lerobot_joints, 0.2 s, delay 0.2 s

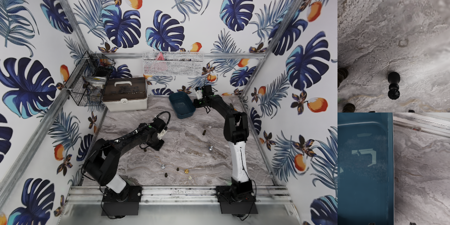R joints 12 137 116 -31 -10 -2, 594 -149 89, 56 30 -77, 34 -93 -12, 30. L joints -35 90 58 -47 -1 -1, 255 131 77, 16 -10 -98, -56 -83 -1, 31. Camera -127 58 887, 62 0 -78, 0 -100 0
{"right_j1.pos": 12.3, "right_j2.pos": 136.7, "right_j3.pos": 116.4, "right_j4.pos": -30.7, "right_j5.pos": -10.3, "right_j6.pos": -2.0, "right_grip.pos": 32, "left_j1.pos": -35.1, "left_j2.pos": 90.1, "left_j3.pos": 58.3, "left_j4.pos": -47.0, "left_j5.pos": -0.7, "left_j6.pos": -0.6, "left_grip.pos": 33}

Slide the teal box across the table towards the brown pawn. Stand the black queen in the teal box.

{"right_j1.pos": 13.2, "right_j2.pos": 143.5, "right_j3.pos": 122.8, "right_j4.pos": -29.8, "right_j5.pos": -9.5, "right_j6.pos": -1.1, "right_grip.pos": 32, "left_j1.pos": -35.1, "left_j2.pos": 94.7, "left_j3.pos": 53.3, "left_j4.pos": -36.9, "left_j5.pos": -0.6, "left_j6.pos": -0.5, "left_grip.pos": 32}
